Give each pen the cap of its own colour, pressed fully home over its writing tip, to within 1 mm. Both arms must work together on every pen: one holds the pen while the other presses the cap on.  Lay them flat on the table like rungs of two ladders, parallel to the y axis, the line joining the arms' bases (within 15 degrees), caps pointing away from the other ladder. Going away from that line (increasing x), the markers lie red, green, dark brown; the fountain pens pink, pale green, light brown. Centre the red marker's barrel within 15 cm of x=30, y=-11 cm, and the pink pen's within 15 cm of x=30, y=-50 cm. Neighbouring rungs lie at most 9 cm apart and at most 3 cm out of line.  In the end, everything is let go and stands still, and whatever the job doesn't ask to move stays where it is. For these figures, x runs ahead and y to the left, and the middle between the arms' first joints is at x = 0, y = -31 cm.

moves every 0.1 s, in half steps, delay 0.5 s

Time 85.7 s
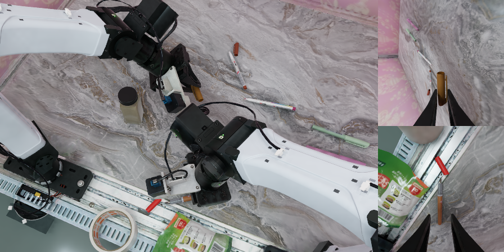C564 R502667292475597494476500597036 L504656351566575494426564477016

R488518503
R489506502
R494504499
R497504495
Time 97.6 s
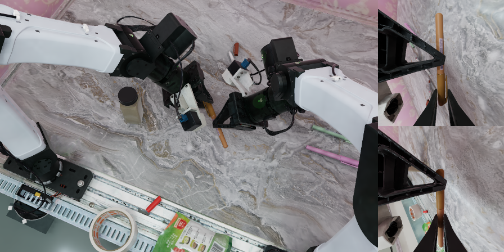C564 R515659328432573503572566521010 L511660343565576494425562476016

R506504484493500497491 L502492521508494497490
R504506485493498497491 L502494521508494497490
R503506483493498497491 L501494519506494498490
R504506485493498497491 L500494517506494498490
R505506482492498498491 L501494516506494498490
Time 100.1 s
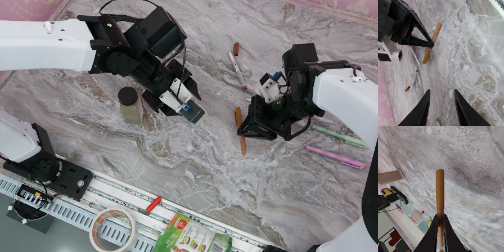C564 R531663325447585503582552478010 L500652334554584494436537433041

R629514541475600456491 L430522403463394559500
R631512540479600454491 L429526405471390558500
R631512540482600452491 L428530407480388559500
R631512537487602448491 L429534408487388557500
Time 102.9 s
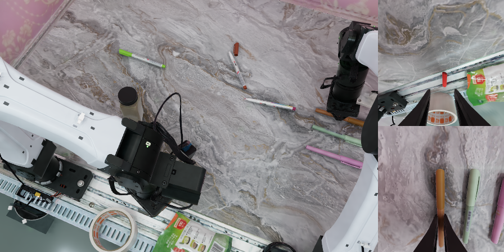C564 R595677342524596488464497407010 L480667290498600500571502430041

hold
hold
hold
R498502501501500502515
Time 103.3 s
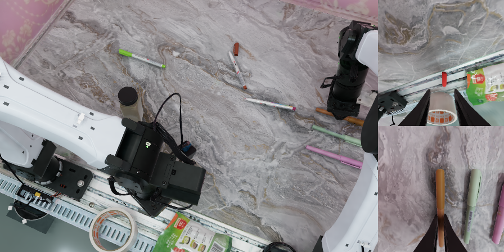C564 R595677342524596488464498407010 L480667289498600500571501430041

R498502501501500502515
R500500500501500502525
R501492497500500500513
R501474497499500498507
R499454496
R499428496
R498410494
R498424489
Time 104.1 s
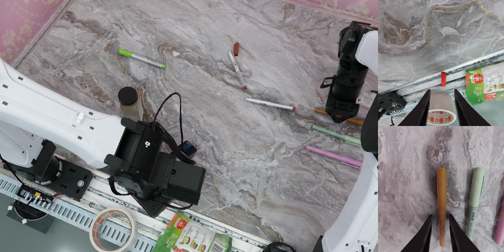C564 R595677342523597489464498407033 L480667289499600499571501430041

R497442485
R497456481
R497460485
R499460491
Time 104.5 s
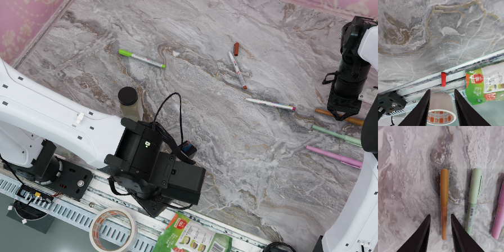C564 R595674344523597489463498407036 L480667289499600499571501430041

R499464496
R501474497
R502488499
hold
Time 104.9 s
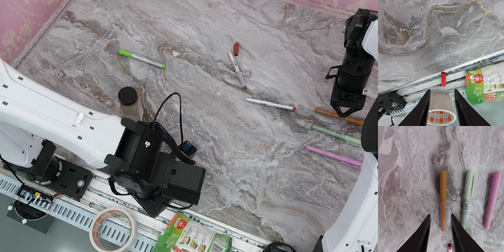C564 R595670343523597487463496407036 L480667289499600499571501430041

hold
R502502503
R501502502
R501502502
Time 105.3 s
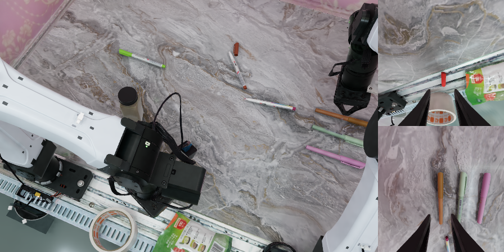C564 R594665342523597488463497407036 L480667289499600499571501430041

hold
R501504502
hold
hold
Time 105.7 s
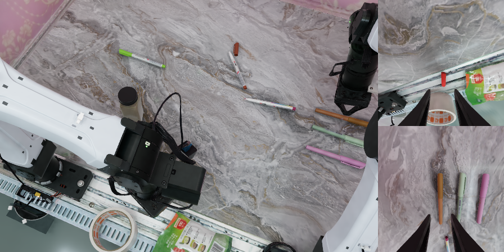C564 R595665342524596488463497407036 L480667289499600499571501430041

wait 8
R492498498496480505500 L502516496
R486492500491462508500 L506534494
R471488503487432513500 L504552495
R458484506482410517500 L504566495
R443480509482394519500 L507560496
R437478511481386522500 L508548494
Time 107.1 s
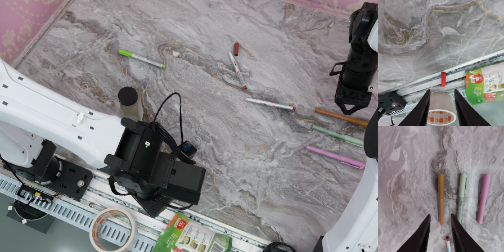C564 R595665342524596489464498407036 L480667289499600499571500430041

R437476511482382524500 L513528494
R440472511484382523500 L508518494
R440472511486380522500 L505514497
R437472511488380522500 L501514497
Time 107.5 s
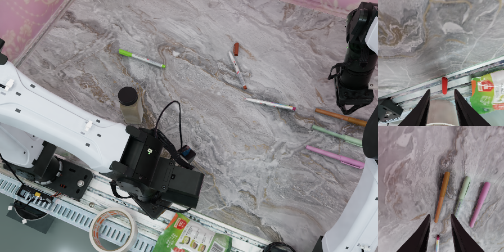C564 R594665343524596489485492401036 L480672289498600499571501430041

R436472512488378522500 L497514499501498504491
R437472514490378521500 L496512498501498504491
R437472514492378520500 L496510498501498504481
R437474514493378522500 L497506499499500503486
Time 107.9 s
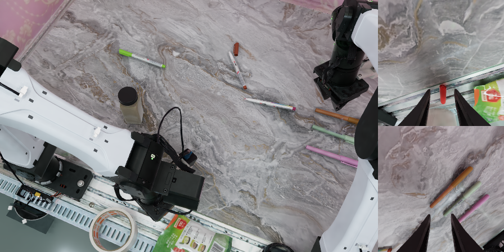C564 R585664345520598490545482413036 L481677289500600499571499430041

R437474511493380522500 L496504501499500503474
R437474514495380521500 L495504503501500504481
R436476512495378521500 L495504503501500504489
R433478511495378521500 L496504501499500503489
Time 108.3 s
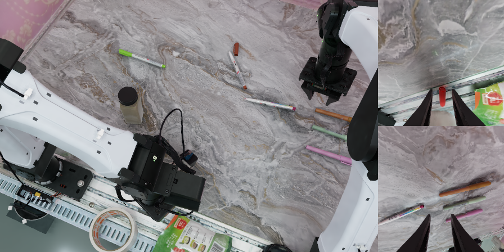C564 R577663347516598492586482453036 L481678289499600499571500430029

R433482511496378519500 L496490501499500503489
R433486511496378519500 L496476501
R433490511496378519500 L496450501
R434492513497378521500 L500424500
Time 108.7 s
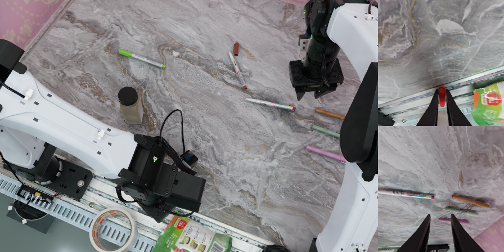C564 R570662349513599495599488507036 L481678288500600499571499430012

R435502515498386518500 L518406524492488488490
R435512515500394517500 L526400550487476480490
R450536507497430514500 L540416599482458469490
R464558500495462513500 L557430628478446460490
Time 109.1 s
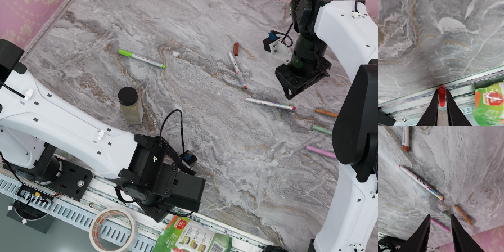C564 R562661351509600497580494560036 L480678288498600499571501430012

R477556494493482512500 L565444647480440453490
R482546491492490510500 L568454652484440448490
R482526495495494511500 L568458652489442445490
R482518498497494509500 L573454656491442441490
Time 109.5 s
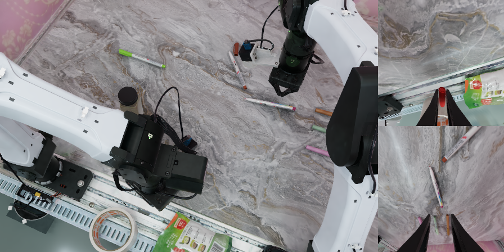C564 R555659353505600501540497592036 L483667293502600495578495437012

R482518495495494511500 L577450661498442439490
R483518492494496509500 L580448666502440438490
R484516491494496509500 L574456660505444443490
R490514492494498506500 L570454655509446446490
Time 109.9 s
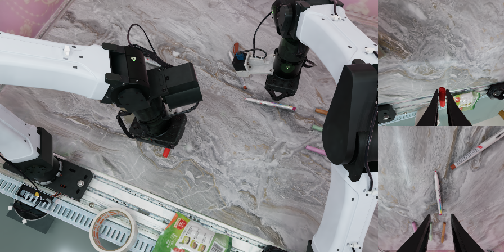C564 R553664353504600501530498595036 L490661319523597492593476473011

R492508496 L558454625511458456490
R496502498 L548456596513470465490
L539456561511484473490
L533454543512492478490
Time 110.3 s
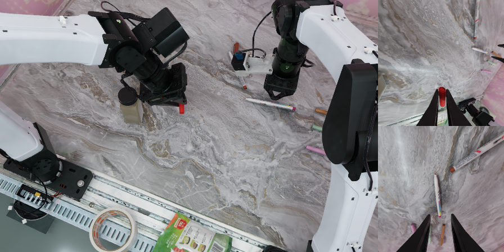C564 R552665353502600501529499596036 L496659344545589501589455506011

L528454532512496482490
L525456527510498483490
L524458525512500485490
L523460523510500486490
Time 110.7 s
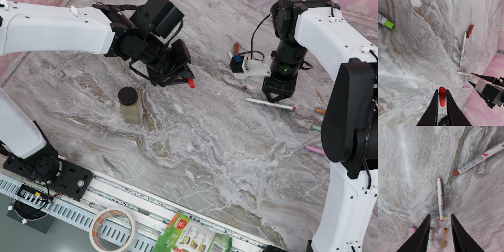C564 R551667353500600499528501596036 L501660360555583513579444525011

L519464521509500489490
L512474514506500491490
L504486507504500495490
L500494500
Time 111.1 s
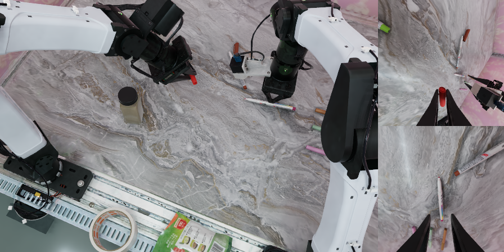C564 R551667353500600499528501596036 L502659361557581515576441526011

L499496498
L498496497
L498498497
L498498497
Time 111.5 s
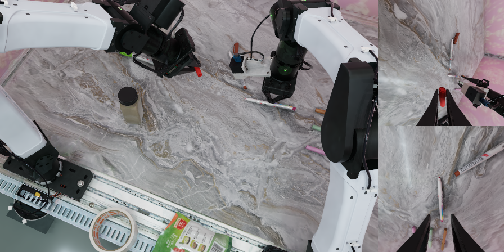C564 R551667353500600499528502596036 L505655364561577518573436525011

L498502497
L498504497
L498504497
L498504497
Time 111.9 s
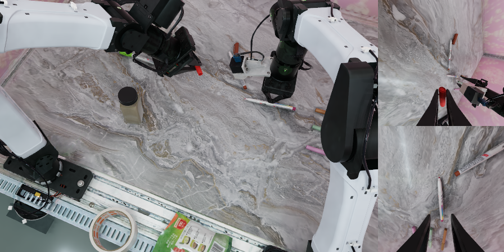C564 R551667353500600498528502596036 L505654365562577519573436524011

R500516500500496500500 L498504497
R499532498500490500500 L498504497
R498550501502492499500 L498504497
R497558507503494501500 L498504497
R499552513504496499500 L498504497
R500546514 L499504498
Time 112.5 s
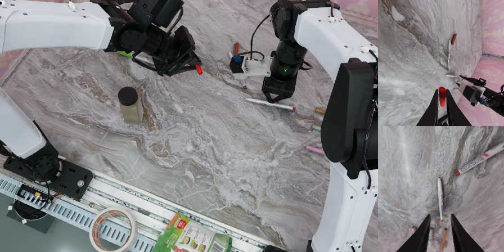C564 R551667352500600498528502596036 L505654365562576519572435524011

R499530513
R499518510
R499512510
R499512506
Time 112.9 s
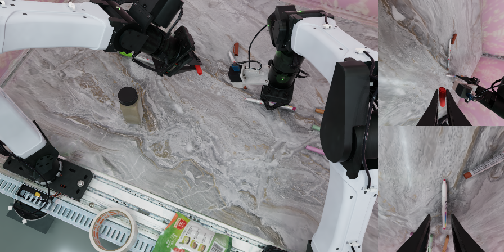C564 R551673351500600497526503596036 L505654364562576519572435524011

R501510504500496500493
R499510503500496500493
R501510502498498501484
R500508500498498501487
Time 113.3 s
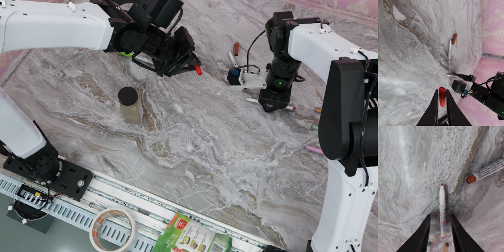C564 R551677352500600499526501597036 L505654364562576519572435524011

R500504500498500501476
R501504497498500501483
R501504497498500501493
R501504497498500501493
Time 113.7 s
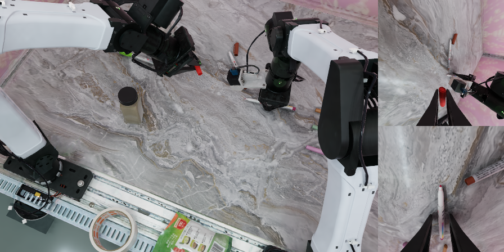C564 R551677352500600499525500597027 L505654364562576519572435524011

R501490497498500501493
R501476497
R501450497
R500424500
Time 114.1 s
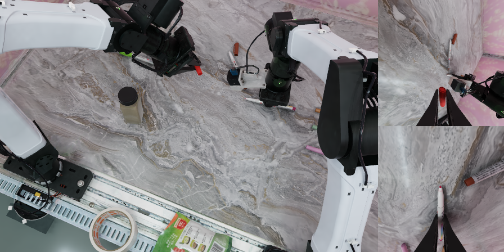C564 R551678353500600500524500597009 L505654364562576519572435524011

R479406480493522514493
R462398454486544529493
R440406429477570544493
R427406424472586552493
R418416425466594554493 L513506505
R418426428459596554493 L527510511500498500490
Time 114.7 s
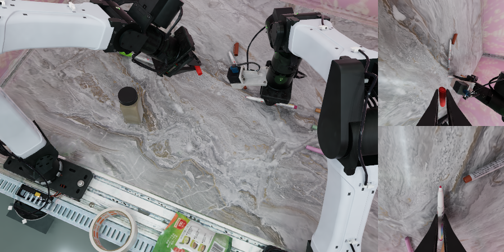C564 R550674352500600497524502597009 L505654364562576519572435524012

R419436434452594551493 L554518502
R420438438449592549493 L580516494499498496490
R426444451448584545493 L575504476503500493490
R430450460449576539493 L554492466503500493490
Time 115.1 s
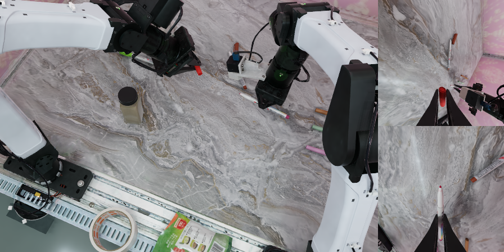C564 R542666344481597488548520585009 L505654364562576519572435524012

R448458501470550527493 L531486482504496495490
R463466535491528516493 L516486499504494495490
R476468543504514509493 L509486511504494495490
R485476532504508507493 L508486512504494495490
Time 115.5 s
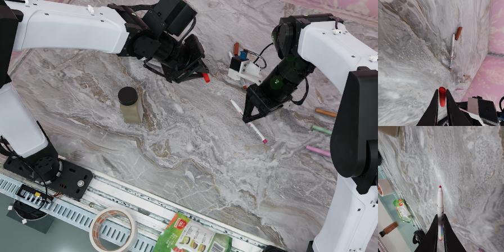C564 R531663332454586478571550550009 L511659361560578516575438524012

R490482514502504506493 L507488510504496495490
R491480508502504506493 L507488510504496495490
R491478508503504505493 L507488510504498495490
R491478508503504505493 L506490506
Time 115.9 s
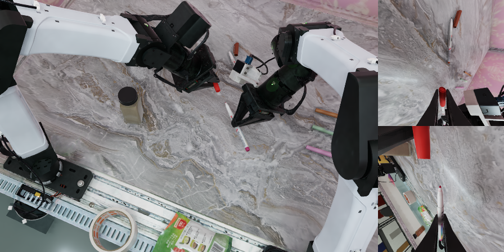C564 R525661331441577477574564523009 L515659356561578514575438523012

R493480507 L503492505
R494482506 L502494503
R497486502 L501494502
R498488501 L501494502
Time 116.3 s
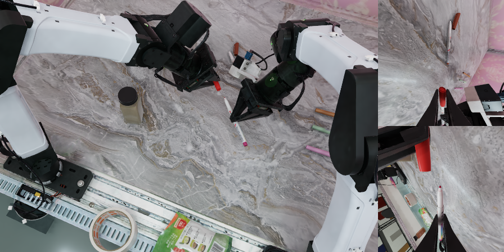C564 R525661332440577478574564522009 L516659357561578516574437524012

R499490498 L501496502
R500490500 L500496500
R499492506 L504500502
R498494511 L506506501
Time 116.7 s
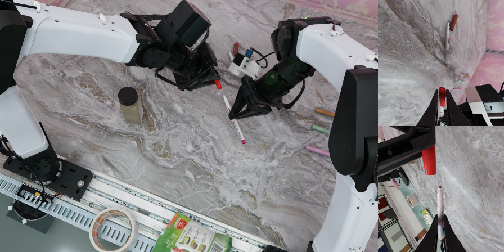C564 R524659334438576479573565521009 L516658358562577517573436524012

R498496511 L506508501
R495502511 L506508501
R495508511 L503510501
R496510508 L502512499
R499516506 L501512497
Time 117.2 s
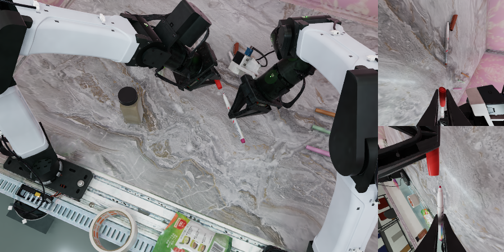C564 R524658334438576480573565521009 L516658358562577517573436524012

R502520506 L501512494
R501522504 L501512494
R501522504 L501512494
R501524504 L501512497
